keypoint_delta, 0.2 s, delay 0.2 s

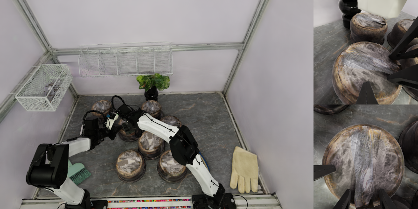R -165 795 513, -23 88 42, 87 -1 49, 45. L -231 797 519, 65 46 61, 72 -12 -68, 0. Camera 893, -2 76 65, 100 2 0

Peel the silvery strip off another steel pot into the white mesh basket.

R500516496527504506485504483 L499518494494518490494520489
